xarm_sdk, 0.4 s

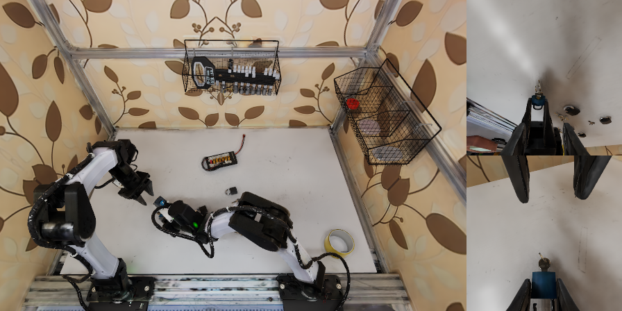R 237 200 48, 43 75 -50, 87 -50 0, 24. L 276 253 117, -13 -30 -95, 90 -43 1, 34. Camera -156 -61 892, 63 0 -78, -1 -100 -1
right.set_servo_cartesian([237.2, 199.6, 48.1, -179.5, -59.9, 59.8])
right.set_gripper_position(220)
left.set_servo_cartesian([275.8, 253.1, 117.5, 179.2, 18.8, 64.4])
left.set_gripper_position(311)

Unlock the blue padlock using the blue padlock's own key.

right.set_servo_cartesian([224.4, 181.8, 14.9, -179.9, -58.7, 60.8])
right.set_gripper_position(0)
left.set_servo_cartesian([276.4, 275.9, 114.6, 181.8, 13.5, 64.0])
left.set_gripper_position(314)
